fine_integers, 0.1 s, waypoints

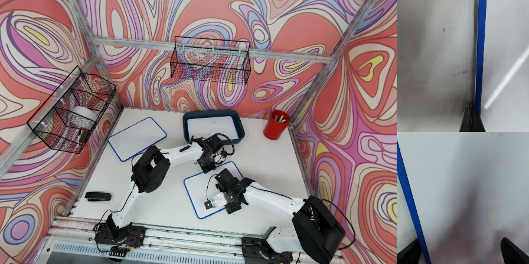R 189 -132 24, 21 12 -97, 85 46 24, 89. L 339 -44 14, 14 -16 -98, -87 -49 -4, 0. Camera -116 -9 881, 63 3 -78, 8 -100 3
18867,-13190,2425,15385,25757,3187,8945,33855,-4394,1399,26342,-15517,3050,0

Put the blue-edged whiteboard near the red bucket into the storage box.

20408,-12497,3583,14904,24465,5398,9008,32798,-5038,902,25919,-15750,2443,0
